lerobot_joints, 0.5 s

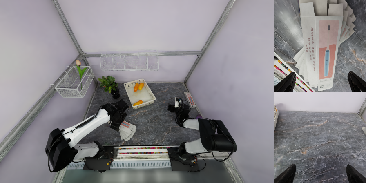R joints -3 89 22 43 -4 -3, 386 -319 82, 91 1 -41, 2 -100 2, 90. L joints -38 78 59 -66 -1 -105, 187 157 116, 6 -6 -100, 92 -39 7, 87. Camera -47 22 791, 64 1 -77, 1 -100 0
{"right_j1.pos": -3.4, "right_j2.pos": 89.3, "right_j3.pos": 21.8, "right_j4.pos": 43.0, "right_j5.pos": -4.1, "right_j6.pos": -2.8, "right_grip.pos": 100, "left_j1.pos": -38.0, "left_j2.pos": 78.0, "left_j3.pos": 58.9, "left_j4.pos": -65.7, "left_j5.pos": -0.8, "left_j6.pos": -105.0, "left_grip.pos": 97}

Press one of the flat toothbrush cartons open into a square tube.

{"right_j1.pos": -3.4, "right_j2.pos": 89.3, "right_j3.pos": 21.8, "right_j4.pos": 43.0, "right_j5.pos": -4.1, "right_j6.pos": -2.8, "right_grip.pos": 100, "left_j1.pos": -37.1, "left_j2.pos": 80.0, "left_j3.pos": 54.2, "left_j4.pos": -59.1, "left_j5.pos": -0.8, "left_j6.pos": -103.5, "left_grip.pos": 99}
